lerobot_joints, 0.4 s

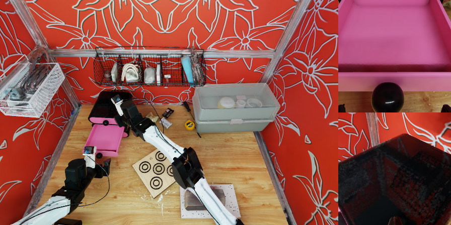R joints 46 152 147 -15 0 0, 520 209 198, 67 66 -35, 70 -71 0, 0. L joints -5 61 12 18 -2 -1, 305 281 91, 86 -5 -51, -6 -100 0, 92. Camera -74 -65 877, 66 2 -75, 2 -100 -1
{"right_j1.pos": 45.7, "right_j2.pos": 152.2, "right_j3.pos": 146.6, "right_j4.pos": -14.9, "right_j5.pos": 0.3, "right_j6.pos": -0.1, "right_grip.pos": 0, "left_j1.pos": -5.0, "left_j2.pos": 60.5, "left_j3.pos": 11.9, "left_j4.pos": 18.3, "left_j5.pos": -1.8, "left_j6.pos": -0.9, "left_grip.pos": 100}

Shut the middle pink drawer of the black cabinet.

{"right_j1.pos": 45.6, "right_j2.pos": 154.0, "right_j3.pos": 146.4, "right_j4.pos": -16.5, "right_j5.pos": 0.3, "right_j6.pos": 0.1, "right_grip.pos": 0, "left_j1.pos": -4.4, "left_j2.pos": 72.3, "left_j3.pos": 17.6, "left_j4.pos": 27.7, "left_j5.pos": -1.2, "left_j6.pos": -0.8, "left_grip.pos": 100}
